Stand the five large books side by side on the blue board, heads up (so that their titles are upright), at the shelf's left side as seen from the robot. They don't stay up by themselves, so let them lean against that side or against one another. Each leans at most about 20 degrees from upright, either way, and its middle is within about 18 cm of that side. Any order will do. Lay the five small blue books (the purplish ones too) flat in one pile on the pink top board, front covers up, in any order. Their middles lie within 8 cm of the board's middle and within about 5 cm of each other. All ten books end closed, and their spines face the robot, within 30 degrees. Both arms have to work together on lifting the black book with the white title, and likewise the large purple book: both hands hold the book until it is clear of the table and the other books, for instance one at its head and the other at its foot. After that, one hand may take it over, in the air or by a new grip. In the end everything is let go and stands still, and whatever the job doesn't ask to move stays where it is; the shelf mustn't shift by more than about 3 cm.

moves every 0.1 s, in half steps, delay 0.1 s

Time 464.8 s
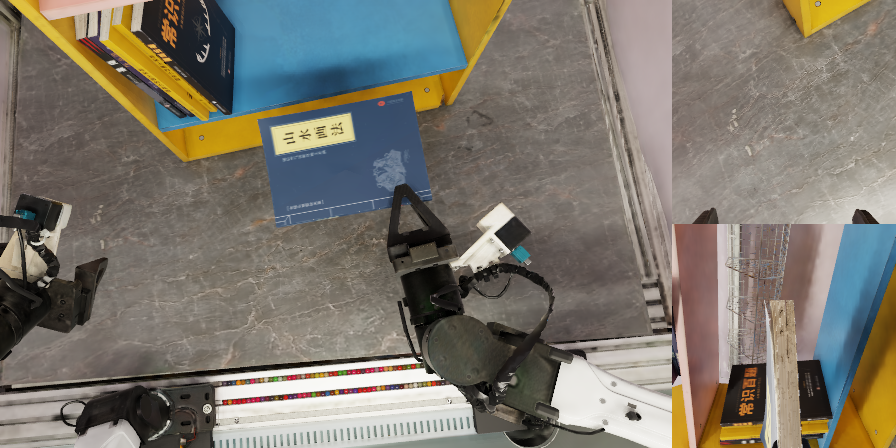C580 R520620280478507597516599497007 L417637263499582558595518475066

R487354498517500533494 L495484485511490486500
R489354498517500533494 L497484484511490486500
R493374497514500532494 L504488489511496486500
R489356498514500532494 L497486486513490485500
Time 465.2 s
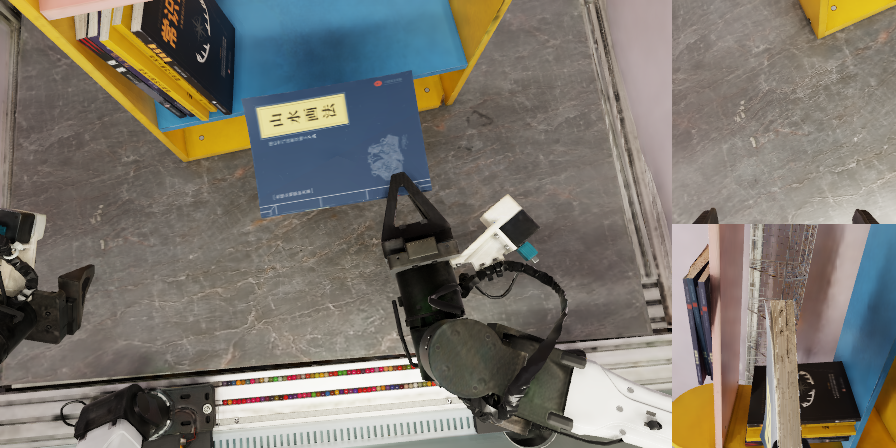C580 R518610280479505598515599499007 L414636260498580560598515484066

R489340498515502534494 L497484486513490485500
R495356497515500534494 L505486493512496488500
R495354497513500534494 L504486491512494488500
R501378496512500530494 L507488495510498490500
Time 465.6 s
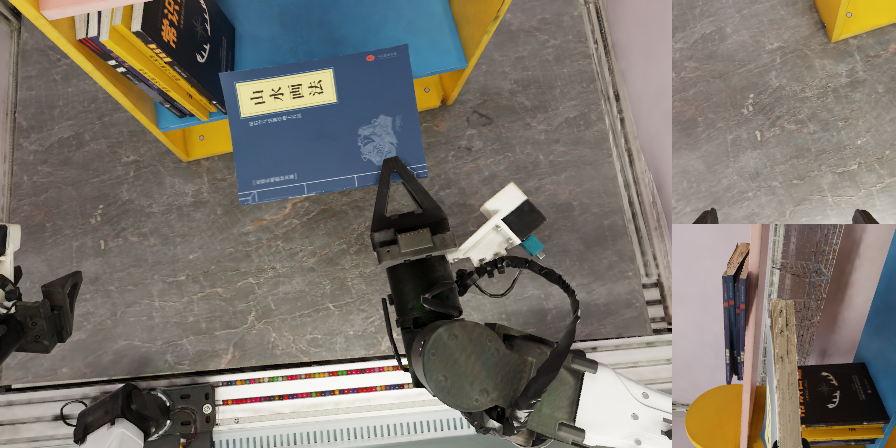C580 R515599281481503598515599500007 L412635257496578562599510493066

R496358501512500532494 L502486491512494488500
R496348501512500532494 L500484492514492487500
R495332505512500532494 L498484490516490487500
R502354502512500532494 L505486495514494489500
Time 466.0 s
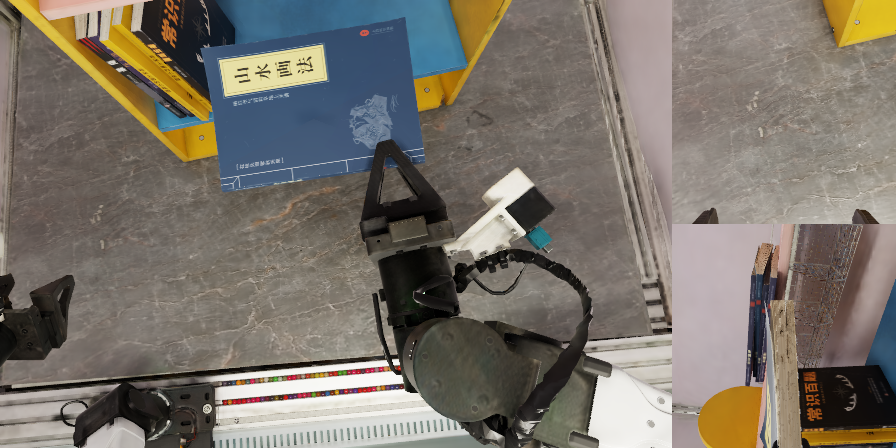C580 R511587282482503598515599500007 L409634255494576564600507502066

R505362505510498533494 L507486497512496489500
R505372507510500529494 L508484498512498489500
R504368511510498531494 L504486497512496489500
R506372509512498532494 L506484499513496491500
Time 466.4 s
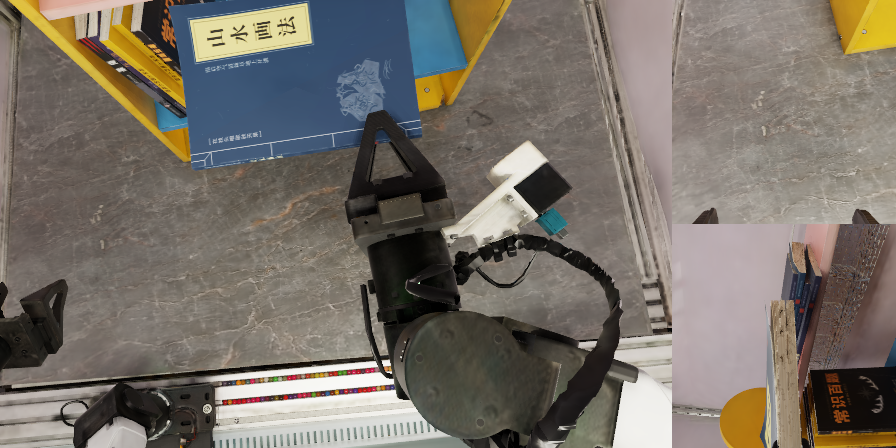C580 R509579283482503598515599500007 L408634253492575566600504507066

R512384508512498532494 L509484502513500493500
R513392504513496534494 L511486504511502494500
R512402508513496534494 L511488504509502494500
R514406511513496534494 L511488506509504494500
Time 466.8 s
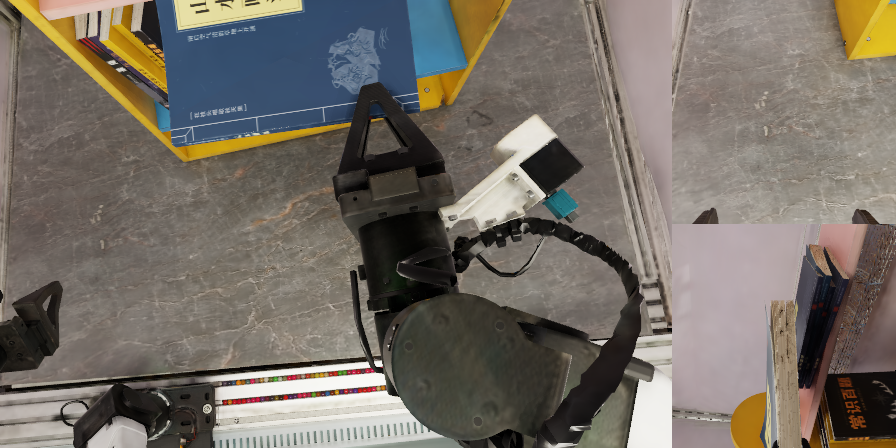C580 R508573285484504599516599499007 L407633252491574567599502510066

R513408514513496534494 L511488506509504496500
R511408512513494536494 L511488506509504496500
R510406510514492538494 L509490504508504498500
R510404510514492538494 L507492503506502499500
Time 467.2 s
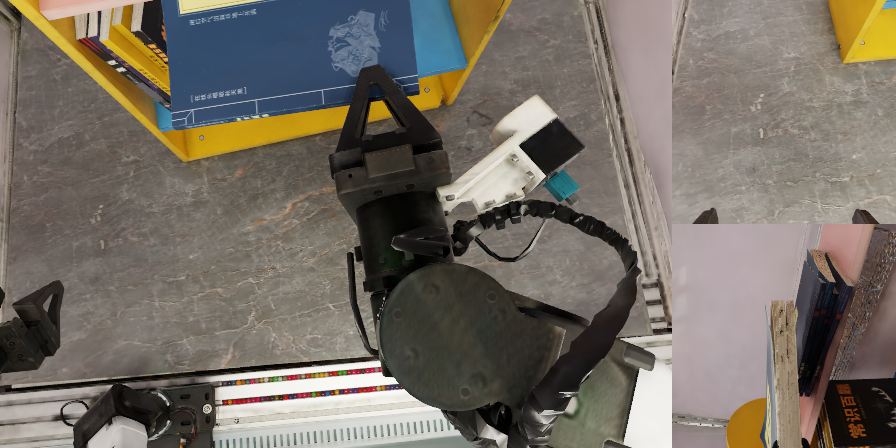C580 R508572288485505599518598498007 L408632252493572569600500510066

R511404506516494540494 L503496504
R512406500516494540494
R513410495516494540494
R515408495516494540494
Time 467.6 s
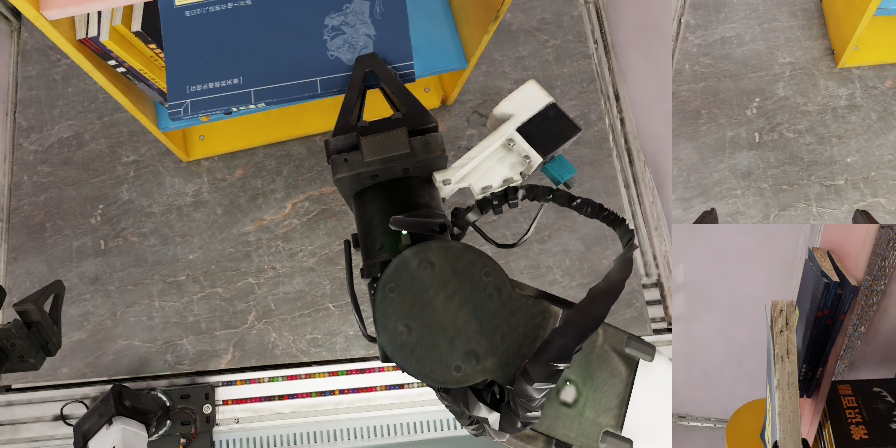C580 R507572289484505599518598497007 L409632253494571570600499509066

R515408495516494540494
R515408495516494540494
R515414495515496538494
R513430495515498534494
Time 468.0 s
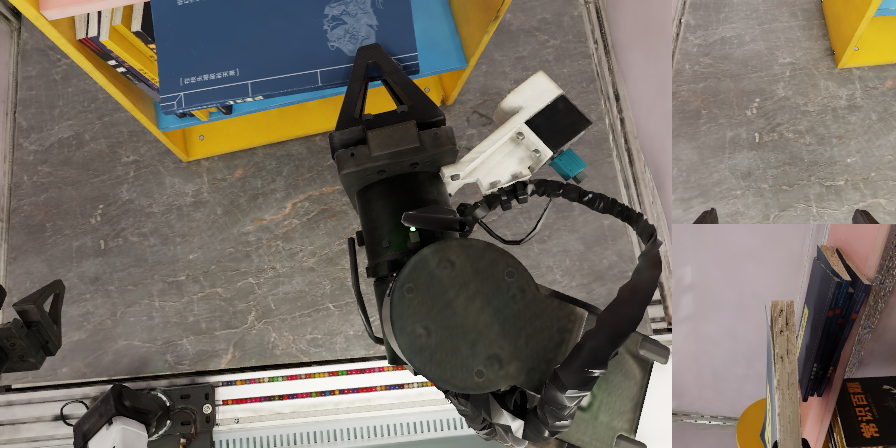C580 R508568289483503598514599499007 L409632253494571570600499509066

R511446496512498528494
R511460496508498521494
R509468496507500517494
R508476498504500511494
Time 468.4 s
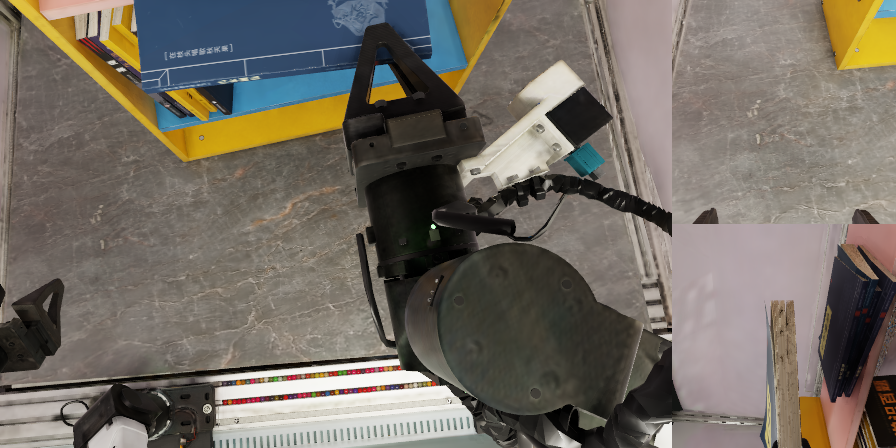C580 R509563289482498598505600503007 L409632253494571571600500509066

R504486499503500507494
hold
R498504500
R496506501
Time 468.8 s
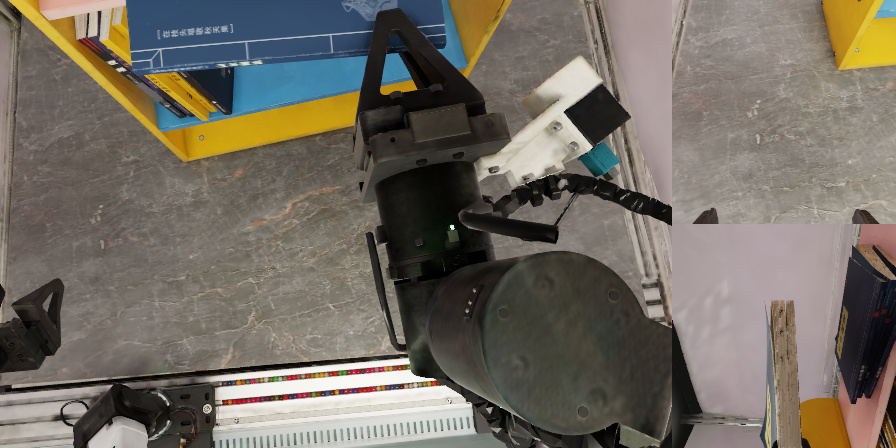C580 R510559289482495598499600505007 L409632253494571571600500509066

R496508501
R496508501
R496508501
R496508501
R496508501
R496508501
R496508501
R494512530499502496494
R493516560499506496494
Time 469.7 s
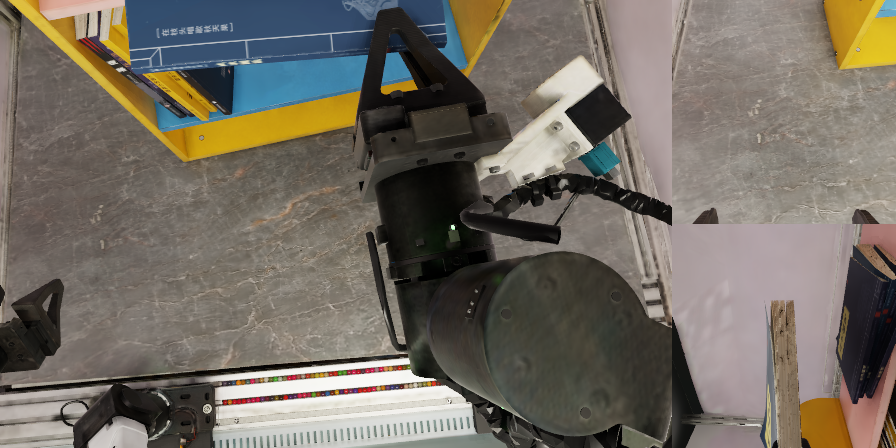C580 R510559289482495598499600505007 L409632253493571570600500510066

R490516565499506496494
R481514571
R479504571
R484492566502494508494
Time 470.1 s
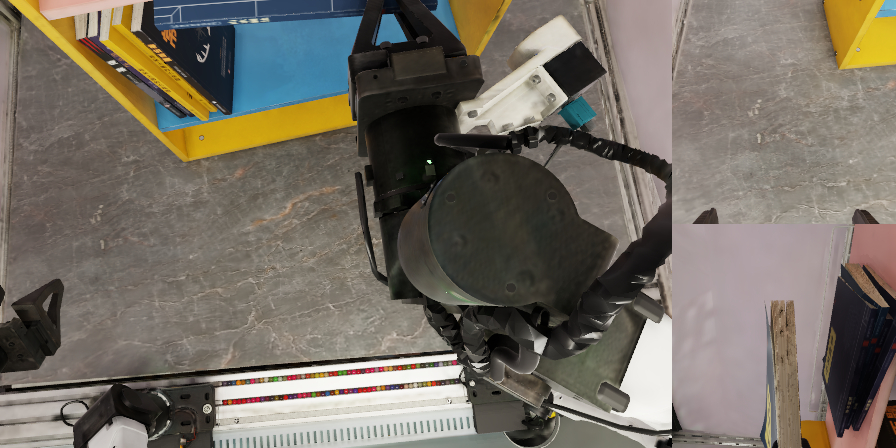C580 R509564301486498599505600503007 L409632253493571570600500510066

R488494574504496509494
R484498574504494509494
R485498558503494507494
R485502558504496509494
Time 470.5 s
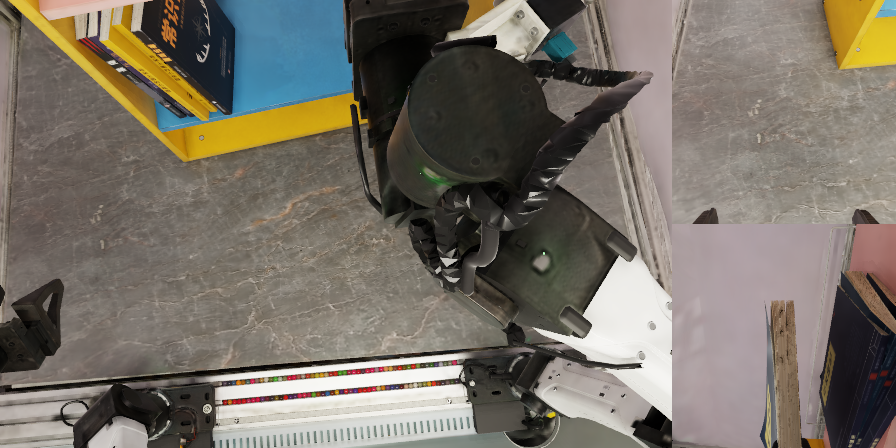C580 R509567314487499599506600502007 L409632253493571570600500510066

R486500552506496511494
R490490541507496513494
R493496536507498513494
R493498528509498513494
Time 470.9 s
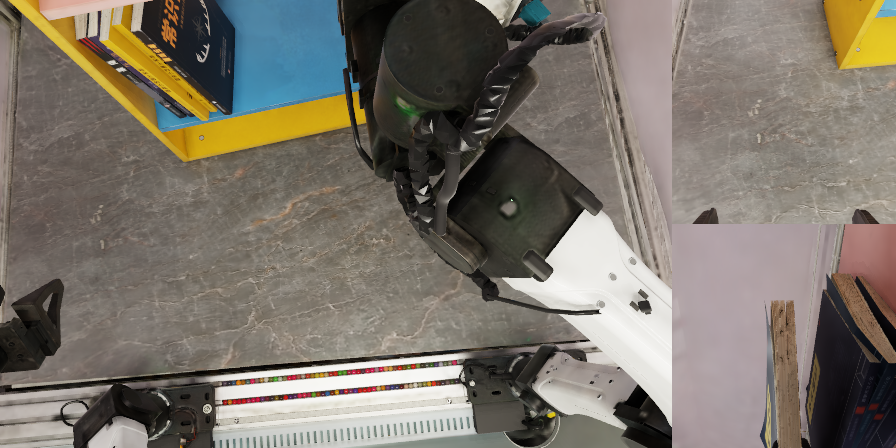C580 R508572321486501599506600500007 L409632253493571570600500510066

R494492520509498513494
R495504517506500511494
R493516516502500508494
R491526516
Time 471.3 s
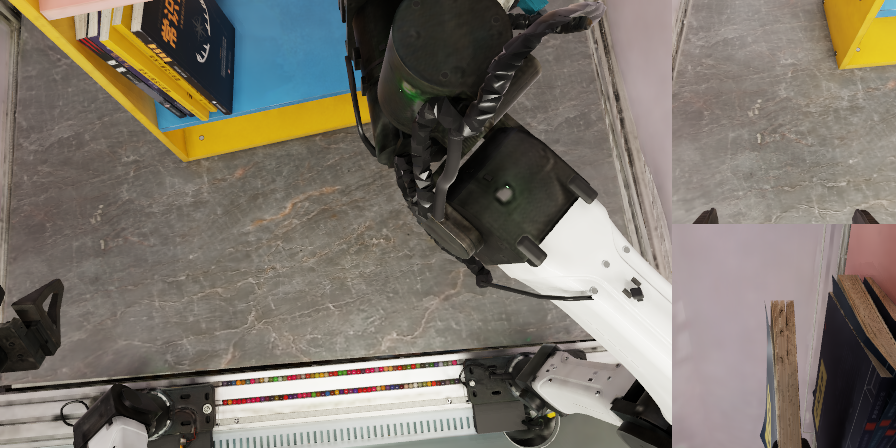C580 R508571323485498599503600502007 L409632253493571570600500510066

R492522514
R494520513
R496518511
R496518509501502506494
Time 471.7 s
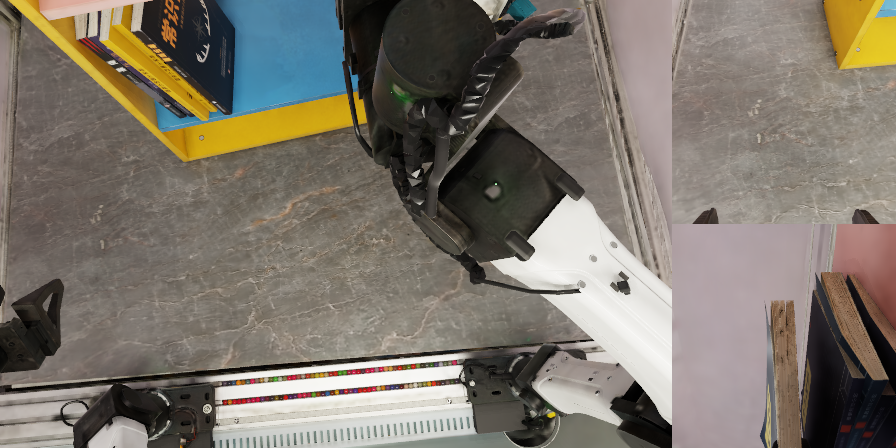C580 R507575324484500599504600501007 L409632253493571570600500510066

R497516507501502506494
R499508504502502508494
R499504504503502507494
R501498504503502507494
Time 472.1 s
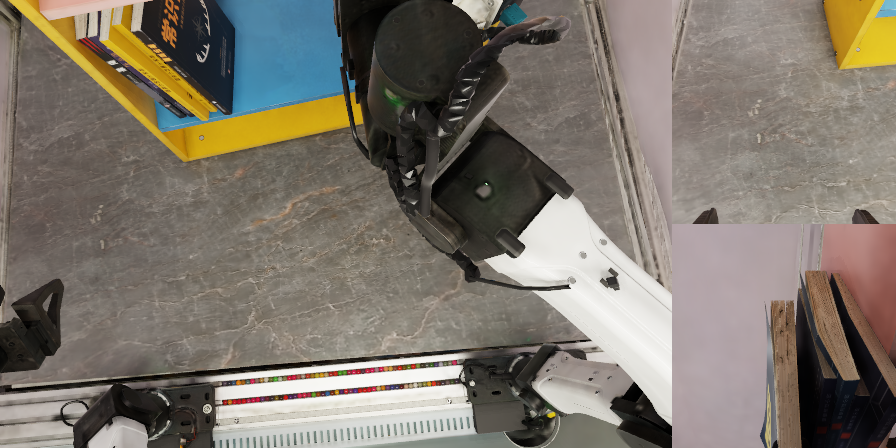C580 R507578324484501599504600500007 L409632253493571570600500510066

R501496504503502507494
R501494504503502506494
R501494504503502506494
R501496504503502506494
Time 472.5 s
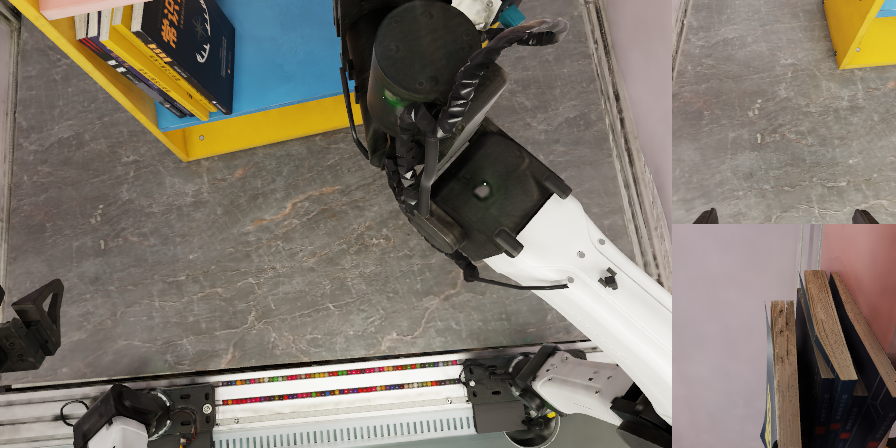C580 R507578324484500599503600500007 L409632253493571570600500510066

R501498504
hold
R501504504
R498506502
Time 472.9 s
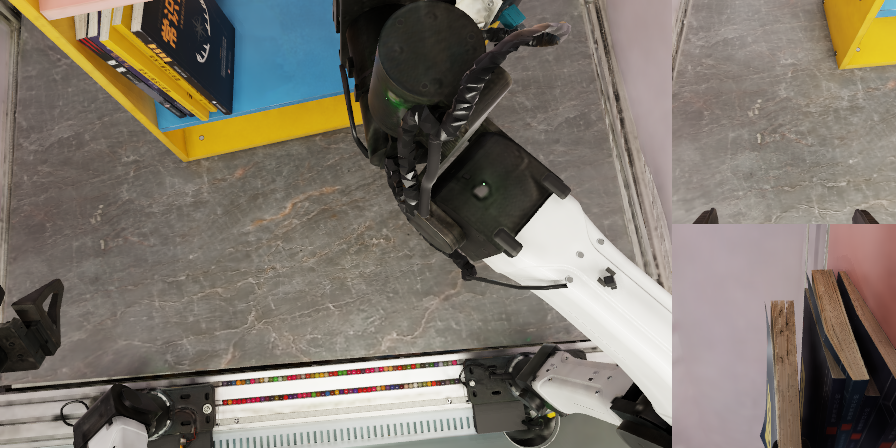C580 R507576324484498599500600502007 L409632253493571570600500510066

R498506502
R498506500
hold
hold
